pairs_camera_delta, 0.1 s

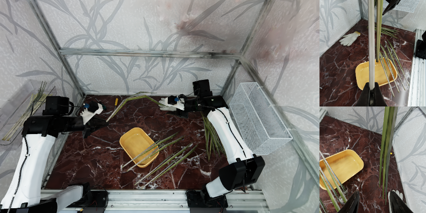R 44 10 713, -83 12 55, 6 -96 29, 44. L -238 74 636, 77 5 64, 43 70 -57, 7. Camera 895, 3 -64 -77

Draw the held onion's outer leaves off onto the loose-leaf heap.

R: position x=-23 y=-6 z=+21 rotation rx=+0.0 ry=+0.9 rz=+1.8 grip=+1 | L: position x=+0 y=+0 z=+0 grip=-2
